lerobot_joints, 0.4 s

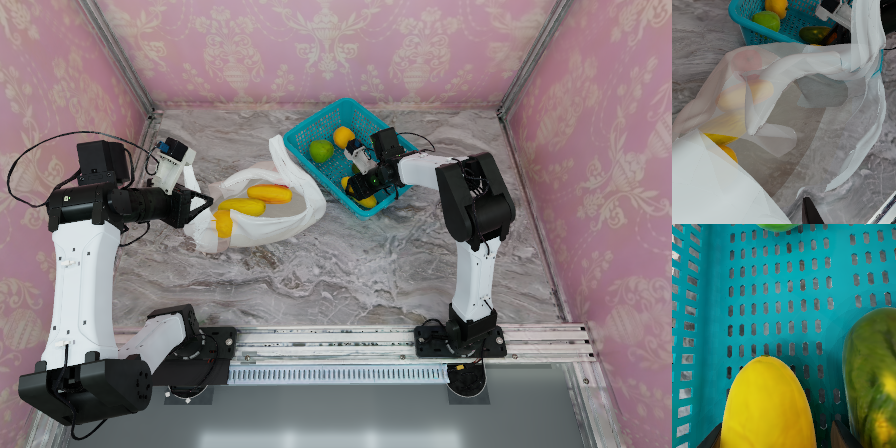R joints 21 117 72 -14 -19 -11, 419 -83 28, 32 47 -82, 64 -75 -18, 57. L joints 11 56 64 -67 39 28, 228 239 260, 51 -54 -67, -53 -81 25, 20. Camera -164 -15 872, 48 -1 -88, -1 -100 1
{"right_j1.pos": 21.1, "right_j2.pos": 116.8, "right_j3.pos": 71.8, "right_j4.pos": -14.5, "right_j5.pos": -18.9, "right_j6.pos": -11.2, "right_grip.pos": 61, "left_j1.pos": 10.9, "left_j2.pos": 56.0, "left_j3.pos": 63.7, "left_j4.pos": -67.3, "left_j5.pos": 39.2, "left_j6.pos": 27.5, "left_grip.pos": 22}

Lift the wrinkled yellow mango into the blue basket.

{"right_j1.pos": 20.5, "right_j2.pos": 106.5, "right_j3.pos": 79.0, "right_j4.pos": -28.4, "right_j5.pos": -18.1, "right_j6.pos": -11.6, "right_grip.pos": 63, "left_j1.pos": 10.9, "left_j2.pos": 56.0, "left_j3.pos": 63.7, "left_j4.pos": -67.3, "left_j5.pos": 39.2, "left_j6.pos": 27.5, "left_grip.pos": 12}
